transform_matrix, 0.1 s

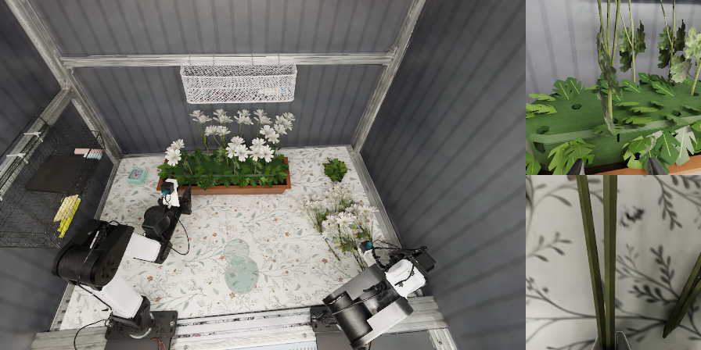R 112 -414 26, 28 7 -96, 27 -96 1, 4. L 403 218 160, 98 -19 -1, -19 -98 0, 38. Camera -123 -39 880, 63 -3 -78, -3 -100 2
right matrix: 0.921 0.266 0.284 0.112 0.257 -0.964 0.066 -0.414 0.291 0.012 -0.957 0.026; gripper: 0.004
left matrix: 0.009 -0.186 0.983 0.403 -0.002 -0.983 -0.186 0.218 1.000 0.000 -0.009 0.160; gripper: 0.038

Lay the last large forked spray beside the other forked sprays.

right matrix: 0.920 0.276 0.277 0.110 0.262 -0.961 0.087 -0.409 0.291 -0.008 -0.957 0.026
left matrix: 0.009 -0.186 0.983 0.403 -0.003 -0.983 -0.186 0.218 1.000 -0.002 -0.009 0.160
